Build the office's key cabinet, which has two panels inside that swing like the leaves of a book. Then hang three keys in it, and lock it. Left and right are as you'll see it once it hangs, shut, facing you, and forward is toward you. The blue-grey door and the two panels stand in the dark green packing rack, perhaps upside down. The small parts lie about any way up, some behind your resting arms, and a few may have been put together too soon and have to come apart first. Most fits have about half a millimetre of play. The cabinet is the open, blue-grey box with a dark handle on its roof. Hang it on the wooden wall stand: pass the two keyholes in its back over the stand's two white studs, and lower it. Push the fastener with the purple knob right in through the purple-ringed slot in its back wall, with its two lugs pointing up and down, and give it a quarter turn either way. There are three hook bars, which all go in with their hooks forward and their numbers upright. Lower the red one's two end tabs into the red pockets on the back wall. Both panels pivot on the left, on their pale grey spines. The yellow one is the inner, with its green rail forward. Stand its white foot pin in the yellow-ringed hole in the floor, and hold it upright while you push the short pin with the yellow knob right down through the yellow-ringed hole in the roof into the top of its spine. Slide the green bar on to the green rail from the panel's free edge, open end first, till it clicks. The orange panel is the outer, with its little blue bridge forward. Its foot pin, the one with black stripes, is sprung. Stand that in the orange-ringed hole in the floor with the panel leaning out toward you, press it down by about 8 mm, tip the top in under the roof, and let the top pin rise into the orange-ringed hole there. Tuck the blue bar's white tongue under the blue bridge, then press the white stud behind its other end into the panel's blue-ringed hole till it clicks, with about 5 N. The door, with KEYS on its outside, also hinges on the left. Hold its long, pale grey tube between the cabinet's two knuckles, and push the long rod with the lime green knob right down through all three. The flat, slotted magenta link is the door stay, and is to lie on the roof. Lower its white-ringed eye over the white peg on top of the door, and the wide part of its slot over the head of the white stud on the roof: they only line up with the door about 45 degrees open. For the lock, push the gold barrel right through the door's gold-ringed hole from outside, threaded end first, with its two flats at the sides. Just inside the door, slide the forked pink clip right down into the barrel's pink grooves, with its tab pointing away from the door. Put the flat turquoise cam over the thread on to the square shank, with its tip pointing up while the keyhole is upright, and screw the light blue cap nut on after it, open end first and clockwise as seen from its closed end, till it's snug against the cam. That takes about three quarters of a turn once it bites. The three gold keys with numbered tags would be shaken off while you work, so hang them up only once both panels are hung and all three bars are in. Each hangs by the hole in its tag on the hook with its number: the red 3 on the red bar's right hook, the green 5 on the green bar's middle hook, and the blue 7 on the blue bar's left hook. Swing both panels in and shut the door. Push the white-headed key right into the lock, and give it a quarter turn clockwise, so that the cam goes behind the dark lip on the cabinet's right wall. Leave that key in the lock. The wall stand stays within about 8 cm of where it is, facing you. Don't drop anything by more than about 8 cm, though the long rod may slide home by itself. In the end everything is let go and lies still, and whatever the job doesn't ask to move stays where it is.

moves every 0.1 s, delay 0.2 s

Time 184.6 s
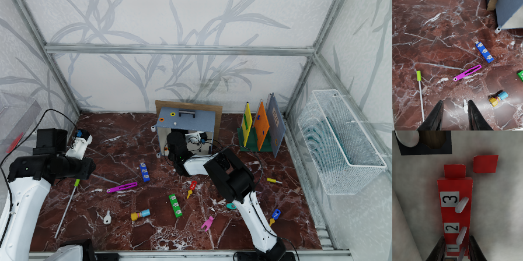C550 R493683417512499599499600501025 L415669350510585552598500482031

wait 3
R500503500
R501506500
R501509500499500499490
R501511500
R501513500498500499490
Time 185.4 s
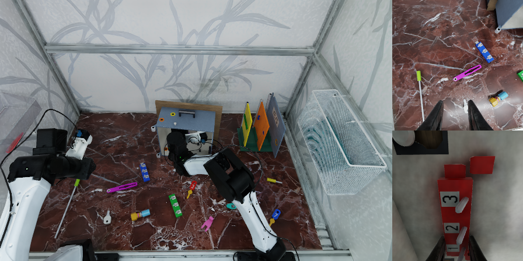C550 R493683418512499599499600501025 L415669350510585552598500482031

R501516500
R501518499497500499490
R500500500500500500490
hold
hold
